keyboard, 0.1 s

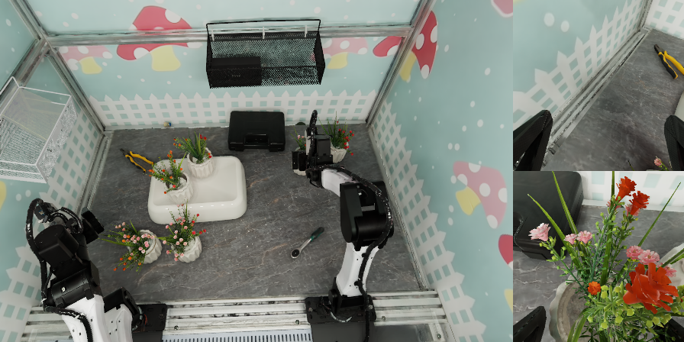R 193 865 656, -9 63 77, 99 -1 13, 91. L -495 725 324, -55 37 75, 81 0 59, 91. Camera 957, 1 83 56, 100 -1 0

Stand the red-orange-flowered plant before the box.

R> f2 w2
